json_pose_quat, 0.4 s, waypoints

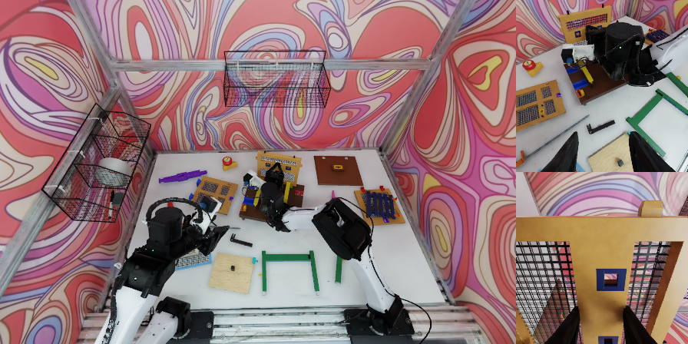R 499 -18 164, 97 -24 0, -1 -2 100, 40. L 216 172 263, 66 -56 -50, -65 -76 1, 45. Camera -119 63 905, 63 -1 -77, -2 -100 -1
{"right": {"position": [0.499, -0.018, 0.164], "rotation": [0.554, 0.560, 0.430, 0.441], "gripper": 0.040}, "left": {"position": [0.216, 0.172, 0.263], "rotation": [0.176, 0.815, -0.296, 0.467], "gripper": 0.045}}

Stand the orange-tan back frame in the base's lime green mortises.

{"right": {"position": [0.499, -0.018, 0.146], "rotation": [0.555, 0.555, 0.440, 0.437], "gripper": 0.000}, "left": {"position": [0.216, 0.172, 0.264], "rotation": [0.178, 0.814, -0.299, 0.466]}}
